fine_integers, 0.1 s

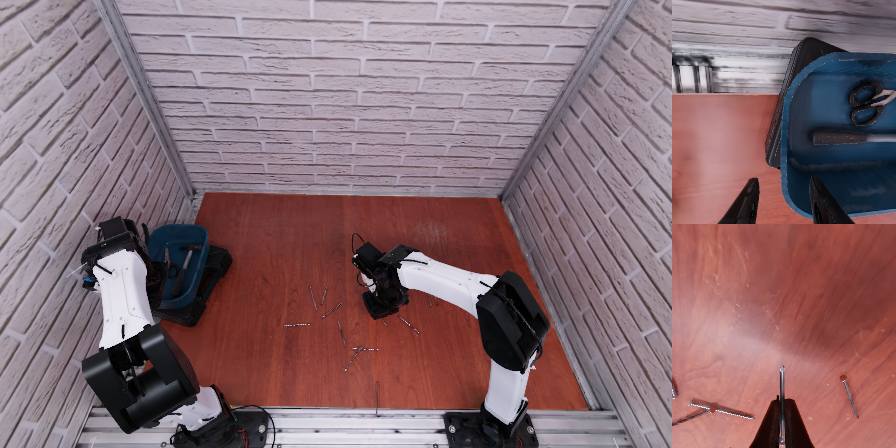R 263 -71 54, -1 -1 -100, 37 -93 0, 2. L 249 483 166, 13 21 -97, 99 2 13, 36. Camera -106 74 887, 63 -2 -78, 0 -100 3
26317,-7134,5381,30807,5987,-202,195,24922,48295,16613,-21270,-22052,-3701,3563

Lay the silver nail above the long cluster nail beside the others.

27815,-11240,5488,30978,4917,-220,0,24920,48299,16619,-21273,-22057,-3733,3588
